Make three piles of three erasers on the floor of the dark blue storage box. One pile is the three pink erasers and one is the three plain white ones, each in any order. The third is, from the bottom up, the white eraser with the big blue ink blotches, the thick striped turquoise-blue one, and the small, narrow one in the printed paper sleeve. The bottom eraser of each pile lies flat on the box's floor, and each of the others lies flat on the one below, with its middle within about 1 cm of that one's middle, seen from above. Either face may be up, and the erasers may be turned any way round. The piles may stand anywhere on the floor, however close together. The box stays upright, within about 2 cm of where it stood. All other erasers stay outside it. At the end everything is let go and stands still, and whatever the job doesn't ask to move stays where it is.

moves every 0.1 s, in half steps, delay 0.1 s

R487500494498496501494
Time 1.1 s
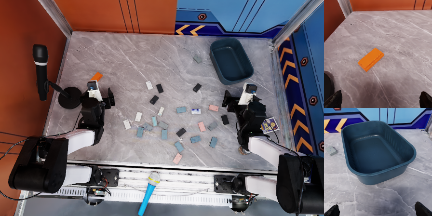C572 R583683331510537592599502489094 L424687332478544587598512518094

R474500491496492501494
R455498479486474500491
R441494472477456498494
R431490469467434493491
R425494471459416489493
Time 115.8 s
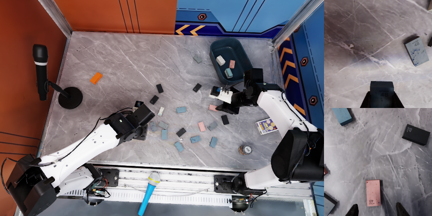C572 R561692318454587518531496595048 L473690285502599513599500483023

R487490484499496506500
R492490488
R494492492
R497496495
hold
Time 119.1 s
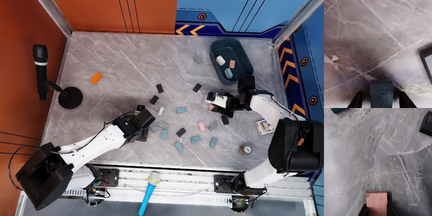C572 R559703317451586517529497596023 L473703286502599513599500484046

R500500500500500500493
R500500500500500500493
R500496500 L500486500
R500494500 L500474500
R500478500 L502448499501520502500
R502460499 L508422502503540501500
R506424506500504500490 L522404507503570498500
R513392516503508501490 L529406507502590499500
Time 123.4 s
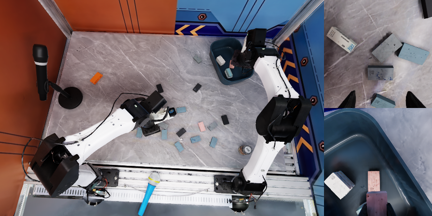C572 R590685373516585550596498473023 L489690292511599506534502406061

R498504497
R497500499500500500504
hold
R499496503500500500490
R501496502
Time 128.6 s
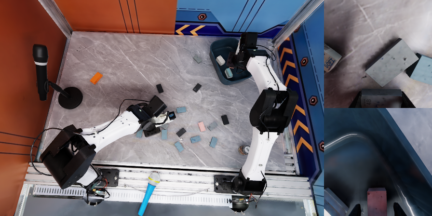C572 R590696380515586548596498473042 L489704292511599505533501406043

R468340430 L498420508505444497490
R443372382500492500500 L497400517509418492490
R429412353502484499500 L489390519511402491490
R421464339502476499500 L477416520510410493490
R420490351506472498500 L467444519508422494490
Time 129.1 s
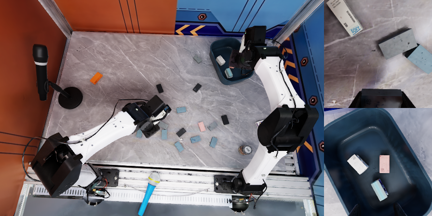C572 R581674361512586549598498479042 L486694290507600505564500423043

R421500367512468499500 L475476517508446497490
R420502373516464502500 L487490516509466496490
R419502374518464502500 L491492516509480496490
R417504375518462502500 L498488518511488495490
R415512376518462502500 L503480522512492492490
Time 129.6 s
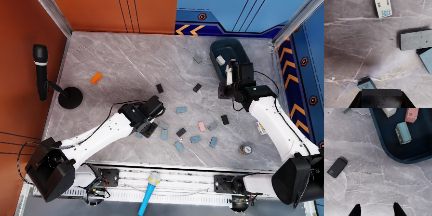C572 R565678329503586551600497500042 L482692289503600506581501442043

R417520375517464503500 L506480523512492492490
R424534378515470504496 L506480523512494492490
R430542383512476504500 L506480523512494492490
R450542418509490503500 L506480520512496492490
R470540448507500503500 L506484516510498493490
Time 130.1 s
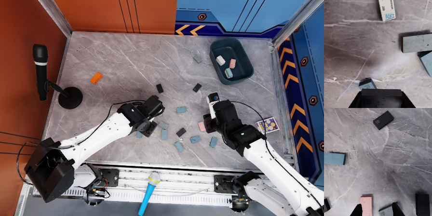C572 R547685300487583554596498526038 L482691291504600508583501444043

R489528483507508503500 L504492509505500497490
R499522496507508503500 L502498503
R501510504509508503500 L500502500
R503506505507506503500
R503502505506504501500
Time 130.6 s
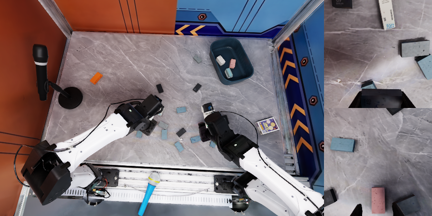C572 R544690295486582556596498526038 L483690292507599511584501445043

R505502504
R506502501
R507504500
R506504498
R504502499
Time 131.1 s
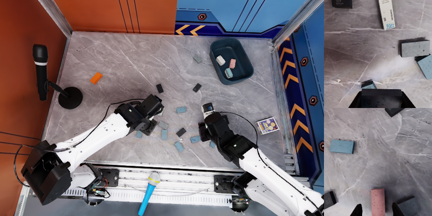C572 R544691296487581557597498525038 L483690292507599511584501445043

hold
R499496503
hold
hold
hold
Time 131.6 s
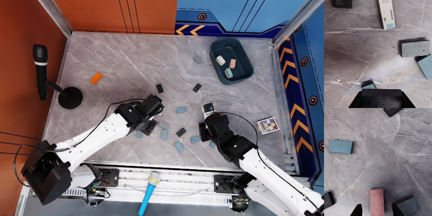C572 R545691296487581558597498525038 L483690292507599511584501445043

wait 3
R498508501 L500510500
R496518505 L501520502
R494530506 L499544503
R496542508 L501568504
R496548505 L498572501
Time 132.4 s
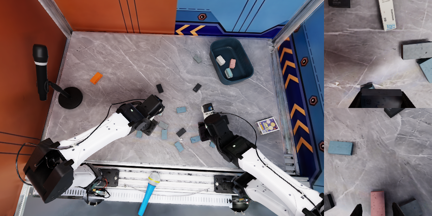C572 R544693297487580558597498525038 L483693293506599511584501445043

R497546507 L502562503
R496542508 L506538508505500497490
R496540508 L507526510507500496490
R494532506 L504518507505500497490
R494526506 L499514503
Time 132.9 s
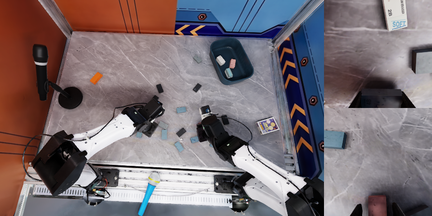C572 R544701297488581557597498525038 L483702293506599510584501445043

R496516505 L497512499
R498510504 L496510498
R498510501 L495510496
R499510498 L495510496
R501512497 L495508496
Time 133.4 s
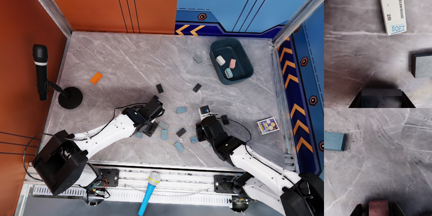C572 R543702298486580559597498525038 L483703293506599511584501445043

R502512496 L497506499
R502512496
R502508496
R502504499
hold
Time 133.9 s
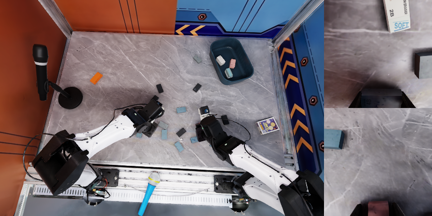C572 R544703298487580558597498525038 L483704293506599511584501445043

hold
R501502497498500501477 L499500498500500500520
R501502497498500501477 L499500498500500500520
R501502497497500499488 L499500498500500500514
R501502497497500499493
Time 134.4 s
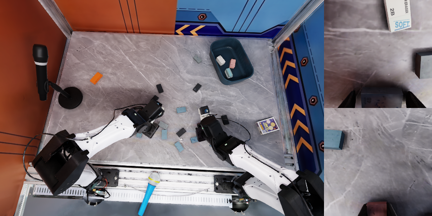C572 R543703298487580558597498525023 L483704293506599511584501445062

R501502497497500499493
R501502497497500499493
R499498498 L500486500
R501496497 L500472500
R501478497 L496434498502496499500
R501462497 L493396500503490498500
R514428514 L467362505508474494500
R526396536 L437352503510460493500
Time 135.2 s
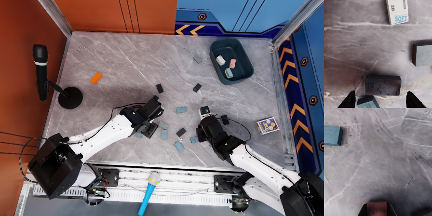C572 R544702297488582556597497524023 L482697293506599512585502447062

R549380578507506503490 L384394495507448496513
R563384598506510501490 L351436493504442499513
R575406613501516497490 L347482491501450502518
R576424618496518498504 L361510487499460503512
R578442624496520498500 L404516489499478503507
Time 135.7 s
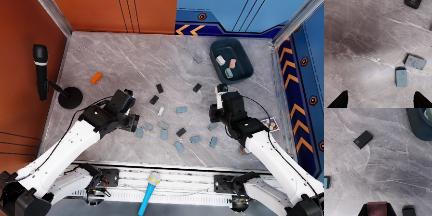C572 R557681316495580560599499510023 L459680295505598521597500477082

R580446627497522499500 L439508495501492502500
R580452634500524500490 L476498499
R581456640502526499490 L491494501
R581470643502526499504 L501492502503504498500
R581482643502528499500 L504490502504504495500
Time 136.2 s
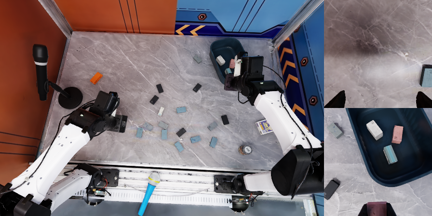C572 R575673345507581558600498491023 L448683294501598520599502485086

R578510635500528500500 L504490502504502495500
R574532629502526499490 L504490502
R554546592500518500490 L504492502
R535548563502512499504 L503494501
R516528535503506498500
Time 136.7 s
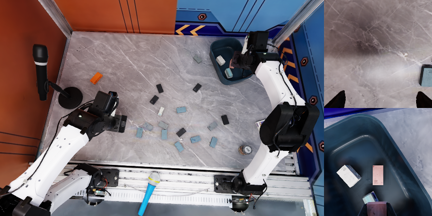C572 R588681370515582555597499476023 L448682294502598521599502484086

R511506531508504497500
R508484531512504497490
R507476529513502498490
R506478527512502497504
R507480524511502498500
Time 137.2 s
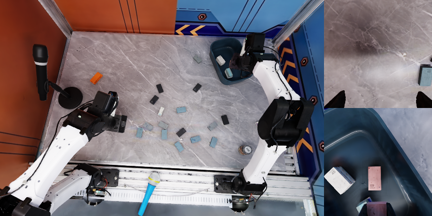C572 R590686371516584553597498474023 L449682294503598521599501484086

R504480524511502498500
R506480523511502498490
R505484518509502499490
R503492512504502499504
R502498506
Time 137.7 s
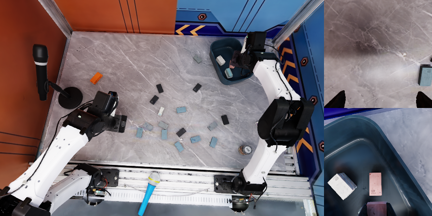C572 R590684373516581556596499474023 L449682294503598521599501484086

hold
R501502497499500498490
hold
R499500498500500500504
hold
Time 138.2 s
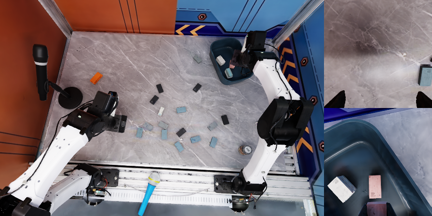C572 R590683374517581557596499473023 L449682294503598521599501484086

hold
R501508509500500500490
R502514521
R504538538500498500504
R504558550
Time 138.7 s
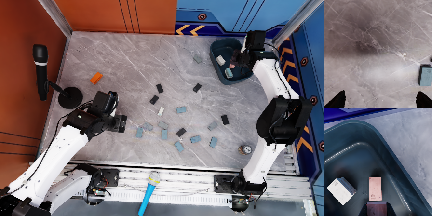C572 R590685376517581557596499473023 L449682294503598521599501484086

R502564539
R502560525498500501490
R502536513
R502516513504500499504
R501502512
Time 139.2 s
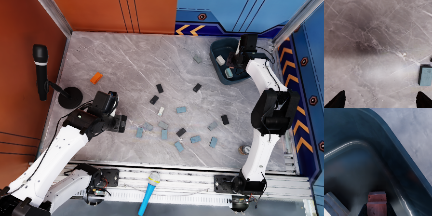C572 R591697381517582555596498473023 L449682294503598521599501484086

R501500509
R501504502500498500490
R502506499
R502508499500498500504
R502506499
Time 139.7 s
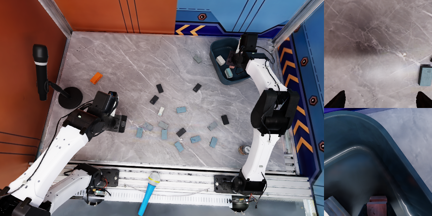C572 R591696382517581557596498473023 L449682294503598521599501484086

R502508499
R499510496497500499490
R499510496
R498510494496500501504
R498508494
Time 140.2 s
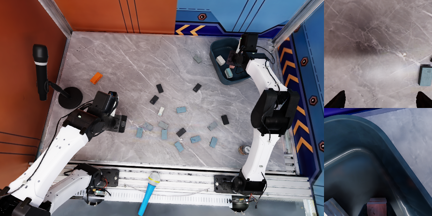C572 R591696383517580557596499473023 L449682294503598521599501484086

R499506496
R499504496
R499504496
hold
hold
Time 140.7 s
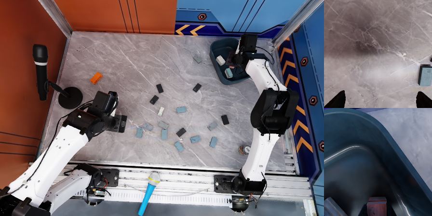C572 R591697382517581556596498473023 L449682294503598521599501484086

hold
R498498501501498502490
hold
R498496501503500501504
hold
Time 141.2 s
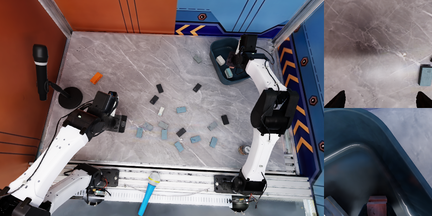C572 R591697382517581556596498473022 L449682294503598521599501484086

hold
R501494502
R501494502
R501494502
R501494502
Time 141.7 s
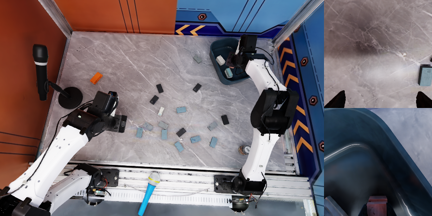C572 R591698382517581556596499473023 L449682294503598521599501484086

R500494500
R500494500
R500496500500500500521
R500496500500500500521
R500494500500500500514
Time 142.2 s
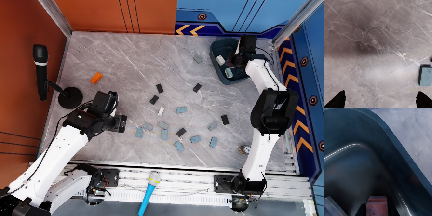C572 R591698382517581556596499473036 L449682294503598521599501484086

R500494500
R500494500
R500494500
R500478500
R500464500
R501434502
R500402507
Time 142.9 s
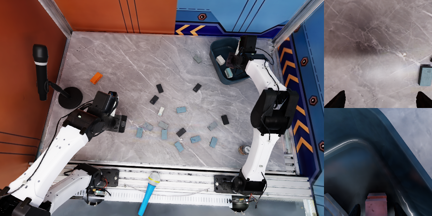C572 R591698381517582554596498473042 L449682294503598521599501484086

R484380477507500500500
R468372442
R434380407503500501500
R404394398500502500500
R374432397496502501500
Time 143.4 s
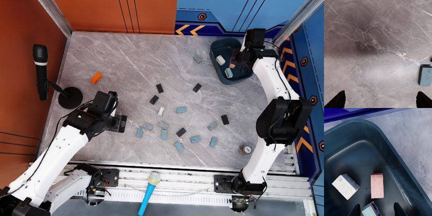C572 R587679372517581555596499473042 L449682294503598521599501484086

R364466393489506502500
R370492392485510503500
R380502392482516502500
R384502395485518503500
R382502396485520503500
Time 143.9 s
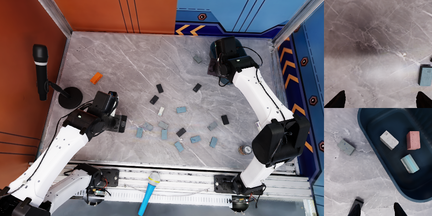C572 R557674353514585550597499475042 L449682294503598521599501484086

R381506394487520502500
R382510396487520502500
R385514399487520502500
R385520403487522502500
R384528412487522502500
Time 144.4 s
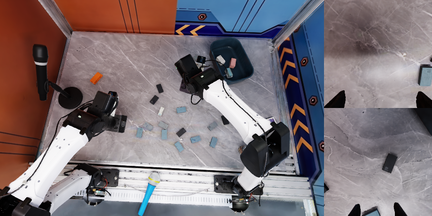C572 R529676332513590542596499471042 L449682294503598521599501484086

R380546414486522500500
R390564417485518496500
R399570421487518494500
R431564443491516494500
R456556462497514495500
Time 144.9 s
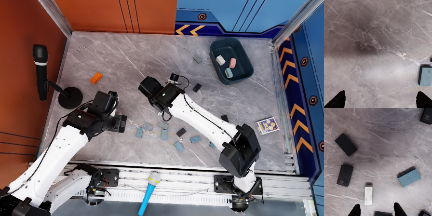C572 R503684316512593535594500466042 L449682294503598521599501484086

R483542482498510494500
R496534498499508496500
R501528502500506493500
R503526501500504493500
R506526498499502491500
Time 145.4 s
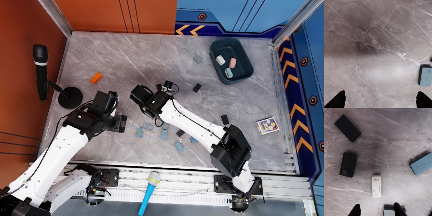C572 R498688312513593533593501462042 L449682294503598521599501484086

R507522500499502491500
R509522499499502491500
R509522499499502491500
R507520500499500491500
R507512500500500493500
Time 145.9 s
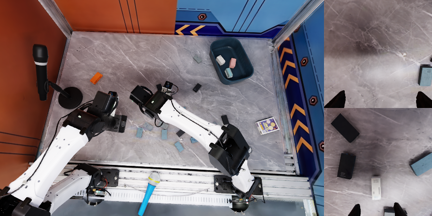C572 R498690312514593533592500461042 L449682294503598521599501484086

R504504499
hold
hold
hold
hold
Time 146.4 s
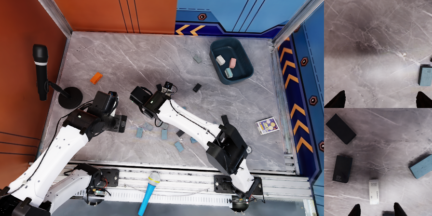C572 R499691312517593533592498461042 L449682294503598521599501484086

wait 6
R497508502
R493518504
R492542506
R488566508
R492576506
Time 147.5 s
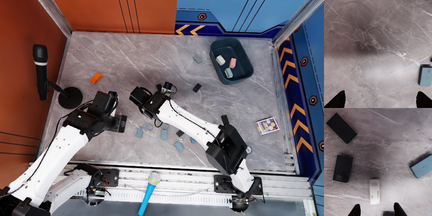C572 R498692313516593534592498461042 L449682294503598521599501484086

R493574504
R493554504
R492536506
R492524506
R495520503
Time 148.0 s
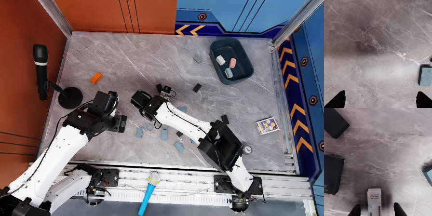C572 R498702313517593533592497461042 L449682294503598521599501484086

R497520499
R499520498
R502520499
R502520499
R502516499
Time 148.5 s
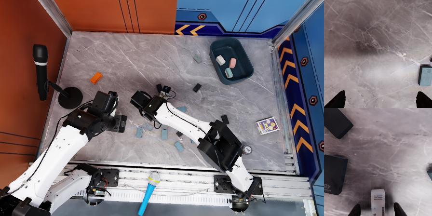C572 R497702313516593534592498461042 L449682294503598521599501484086

R502510499
hold
hold
hold
hold
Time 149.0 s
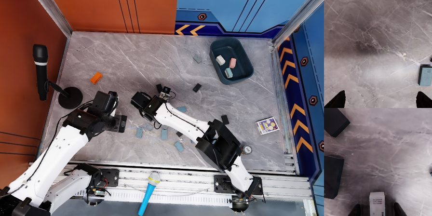C572 R497704313517593533592497461042 L449682294503598521599501484086

R502500499498500501467
R502500499498500501467
R502500499498500501482
R502500496497500499494
R502500496497500499495
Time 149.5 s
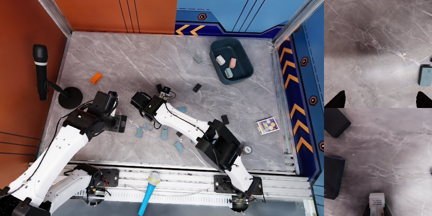C572 R497704313516593534592498461015 L449682294503598521599501484086

R502500496497500499495
R501498497497500499504
R501494497
R501478497
R502460496
R499436496
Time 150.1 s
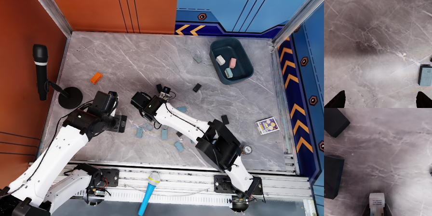C572 R498704313517593533592497461015 L449682294503598521599501484086

R494412502
R516388521504500507500
R547376534504500507500
R590372553506494506500
R617368571509486506500
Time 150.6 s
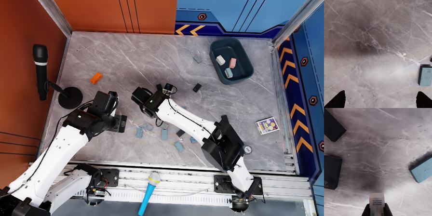C572 R502695313519594529592493461015 L449682294503598521599501484086

R633384577509472506500
R634402574507460503500
R628422576507450503500
R620430579509444503500
R618434583511442505500
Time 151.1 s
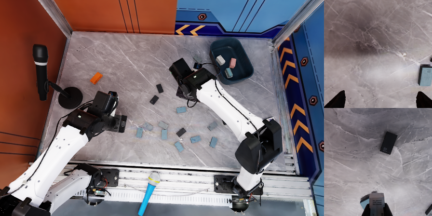C572 R532680328515595529595494471015 L449682294503598521599501484086

R617432586513440506500
R618436590515440504500
R616436595518438505500
R612446603519438504500
R614472602514438503500
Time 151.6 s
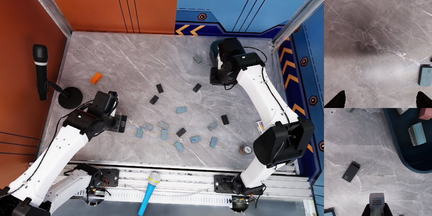C572 R561673343505595531600496496015 L449682294503598521599501484086

R601516591507444500500
R590542582506450501500
R554544560506462501500
R523534549510470501500
R498512540514478503500
